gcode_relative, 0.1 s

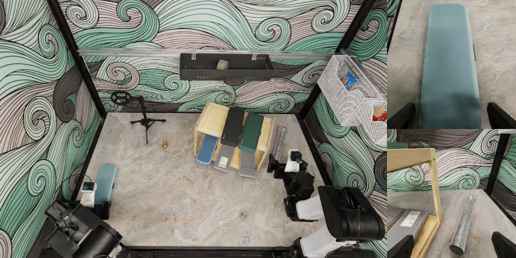R 371 -320 138, 99 -5 -11, -4 -100 2, 95. L 209 451 27, 70 -1 -71, -1 -100 1, 91. Camera -121 67 899, 64 -1 -76, 0 -100 1

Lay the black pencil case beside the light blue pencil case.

T2 G91 G1 X1.2 Y-1.1 Z17.6 A0.0 B-0.2 C-0.1 S79.5
